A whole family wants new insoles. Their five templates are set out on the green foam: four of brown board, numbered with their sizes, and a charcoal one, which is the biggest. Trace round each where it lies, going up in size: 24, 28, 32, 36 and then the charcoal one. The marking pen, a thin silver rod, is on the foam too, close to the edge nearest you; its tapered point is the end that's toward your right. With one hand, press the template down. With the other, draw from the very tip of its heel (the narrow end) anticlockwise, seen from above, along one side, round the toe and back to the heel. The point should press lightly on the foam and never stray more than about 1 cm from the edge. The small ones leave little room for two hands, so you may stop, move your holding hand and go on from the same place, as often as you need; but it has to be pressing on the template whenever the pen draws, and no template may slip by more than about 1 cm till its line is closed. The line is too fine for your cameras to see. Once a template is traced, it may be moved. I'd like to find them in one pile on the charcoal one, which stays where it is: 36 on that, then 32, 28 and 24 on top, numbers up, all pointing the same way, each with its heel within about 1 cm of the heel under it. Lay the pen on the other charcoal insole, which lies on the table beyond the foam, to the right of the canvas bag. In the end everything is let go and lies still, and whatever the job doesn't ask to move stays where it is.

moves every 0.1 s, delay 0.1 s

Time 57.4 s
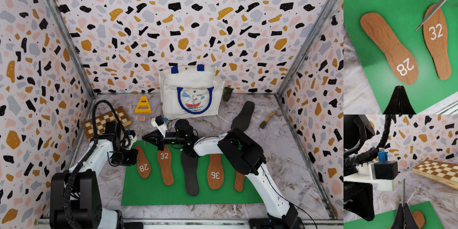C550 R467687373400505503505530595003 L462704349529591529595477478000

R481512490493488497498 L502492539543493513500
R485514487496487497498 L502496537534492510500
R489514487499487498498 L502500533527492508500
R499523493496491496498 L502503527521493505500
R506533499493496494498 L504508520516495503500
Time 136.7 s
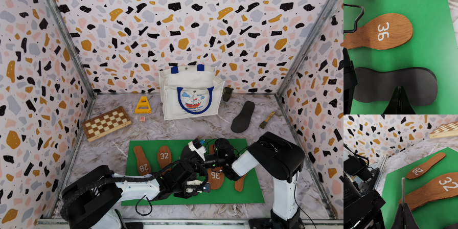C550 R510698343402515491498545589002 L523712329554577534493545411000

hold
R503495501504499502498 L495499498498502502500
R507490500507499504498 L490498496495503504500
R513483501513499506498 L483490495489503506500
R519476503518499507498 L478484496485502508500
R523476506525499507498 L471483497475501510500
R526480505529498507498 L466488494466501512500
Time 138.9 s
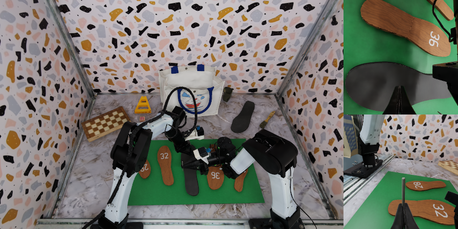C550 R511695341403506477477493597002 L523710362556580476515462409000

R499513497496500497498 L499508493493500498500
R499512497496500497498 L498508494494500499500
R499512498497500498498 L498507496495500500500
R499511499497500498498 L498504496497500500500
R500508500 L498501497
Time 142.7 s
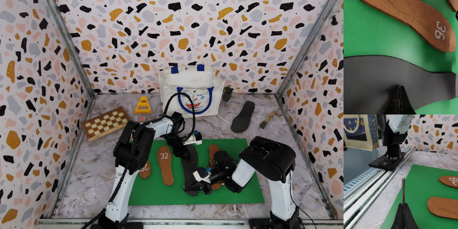C550 R514703319409513462461499592002 L521717359554578470516455412000

R516508490496498494498 L485527499500500511500
R516508491496499493498 L485527499500500511500
R516508492495499493498 L485527499501500511500
R516508494495500493498 L485527499500500511500
R516507496496501494498 L485527499500500511500
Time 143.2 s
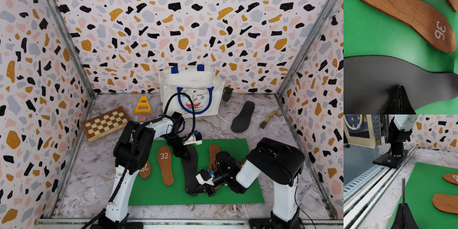C550 R517703317409516461460499592002 L521717359554578470516455412000

R513506497496501495498 L485526499500500511500
R510505498496501495498 L485526499500500511500
R505497499498499498498 L485526499500500511500
R502489500500498501498 L485526499500500511500
R501482500 L497504505503500503500
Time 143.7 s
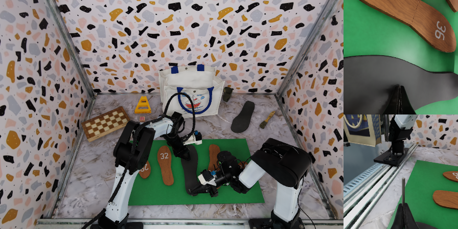C550 R519703317410518461461499592002 L521717359554578470516455412000

R501475501500498502498 L508481510505500495500
R501474501499499501498 L510474510505500494500
R501478501498500500498 L511467510506500493500
R504484503493502495498 L500459511508496495500
R506486506490504492498 L488452511510492497500
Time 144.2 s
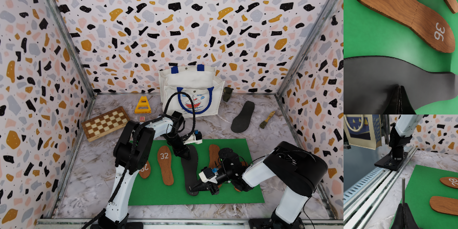C550 R519697317409518462461498592002 L522716359555578470516455412000

R511486518485512486498 L462444513515481500500
R516488529480518482498 L440444516519472503500
R524493541474526477498 L422448516522463506500
R530497547470531473498 L415452519525458507500
R538503555465537470498 L414458516526456508500
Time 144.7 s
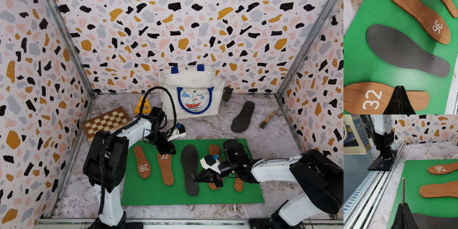C550 R525690329407529479486522596002 L497699359555583502547471417000

R544506559462541469498 L413461513525456507500
R552510561460545469498 L420466511524458506500
R557511561459547470498 L426470509523461505500
R562512559460549472498 L442477507521469504500
R566514558461551473498 L453482507519475503500
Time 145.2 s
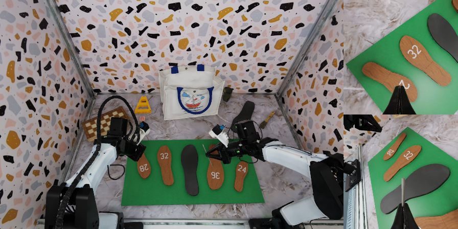C550 R542690357420558513549552570002 L466691357535582545585493447000

R570516553462553474498 L470487508514483502500
R573515551464554474498 L481489508511489501500
R577515548466555475498 L491487511509494501500
R580515546467556475498 L494486511509496500500
R581517542469555475498 L496483512509496500500
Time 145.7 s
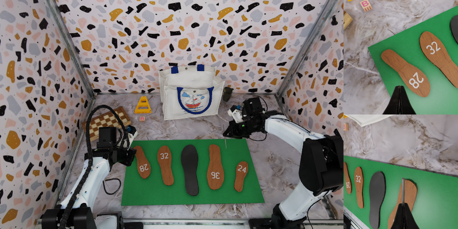C550 R565693381452584527588547509002 L459693355527581553591497458000

R580517539471554474498 L496484511509497500500
R572518534474549476498 L497484510508497501500
R566518530477545478498 L497484510508497501500
R553519524481536481498 L497486509507497501500
R543519521484529484498 L498490507505498500500
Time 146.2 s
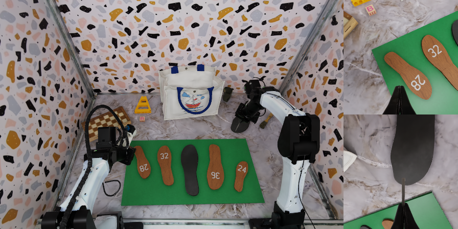C550 R591701406494598518580515442002 L458690357526578557592499460000

R527518516488519489498 L499494505503499500500
R515516514491512493498 L500497503
R508514509495507496498 L500498501
R504512509498504498498
R505514497496503498498
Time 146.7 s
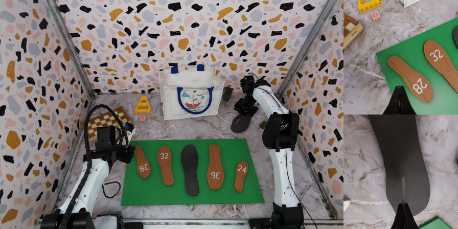C550 R595709417503599513571507430002 L457689358525576559592500461000

R506516491494502498498
R506512489494502498498
R506510490495502498498
R506507492496502498498
R506505493496501498498
